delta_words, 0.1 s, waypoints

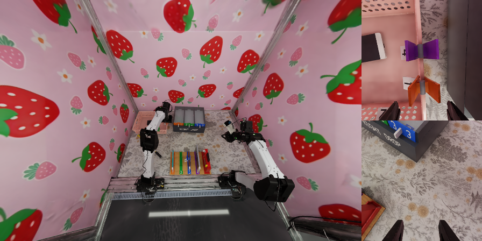R 350 690 420, -34 76 55, 85 0 53, 45. L -133 759 613, -1 93 36, 100 4 -6, 58. Camera 893, 0 77 63, 100 0 0

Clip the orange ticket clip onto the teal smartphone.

R right 0 tipaway 0 open 1 L right 2 down 22 away 13 tipaway 3 ccw 1 tipleft 1 close 1
